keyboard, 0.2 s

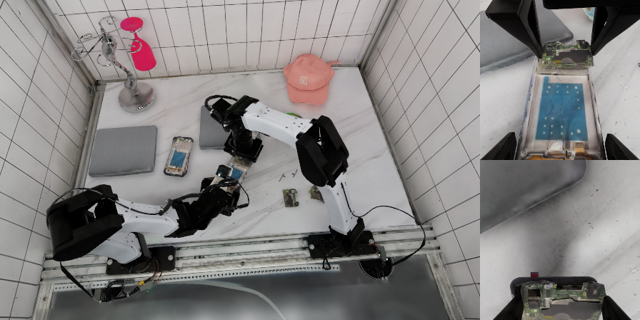R 3 830 460, 4 100 0, 91 -4 -42, 63. L -52 835 362, 37 52 77, 90 2 -44, 73. Camera 901, -1 88 48, 100 1 0

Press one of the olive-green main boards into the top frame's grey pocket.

R> x41 L> x41
